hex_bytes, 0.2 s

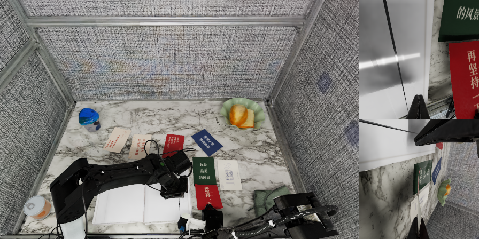R 106 803 243, -1 51 86, -2 -86 51, 1. L 6 829 297, 36 93 -8, 93 -36 4, 0. Camera 888, 0 77 64, 100 0 0

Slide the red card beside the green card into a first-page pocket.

7FF80B7FC7E2803801FFF7F77EF7CB7F27F87FFFFF
